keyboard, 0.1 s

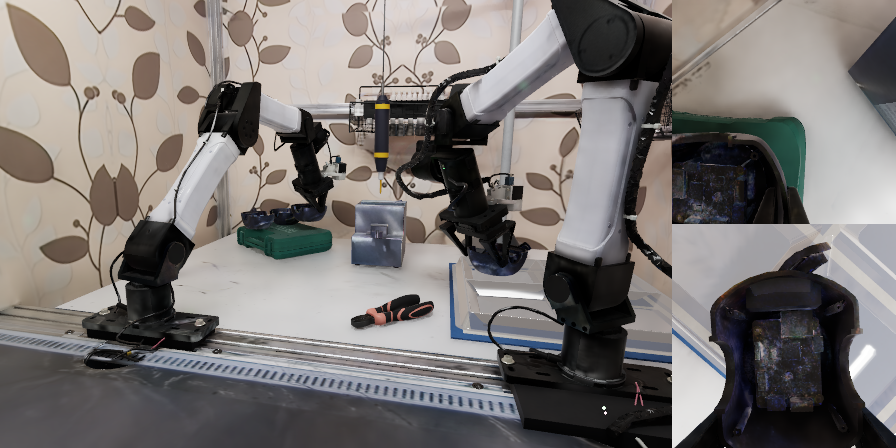R 263 184 705, 36 91 18, 44 1 -90, 76. L -44 160 1107, 23 88 41, 66 16 -73, 5. Camera 287, 0 18 98, 100 0 0

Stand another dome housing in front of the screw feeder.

R> d13 f1 s8 e1 x14 L> x5
